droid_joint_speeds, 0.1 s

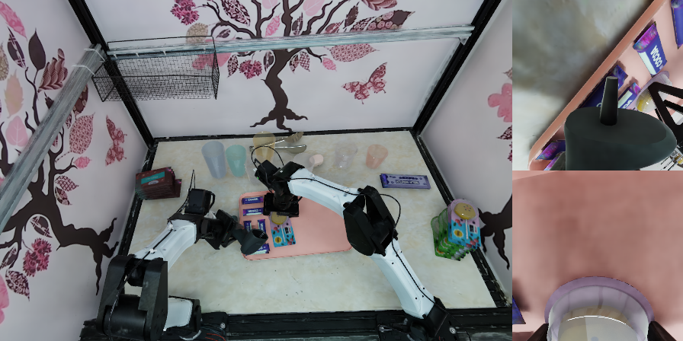R joints 46 140 119 -64 0 48, 347 50 21, 6 8 -100, -4 -100 -8, 66. L joints -8 78 36 -25 33 -64, 261 187 66, 27 -56 -78, 69 -45 57, 33. Camera -120 76 886, 60 5 -79, 2 -100 -5

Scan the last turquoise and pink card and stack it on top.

[0.11, 0.30, 0.69, -0.59, 0.23, 0.11, 0.14, 0.00, 0.00, 0.00, 0.00, 0.00, 0.00, 1.00]
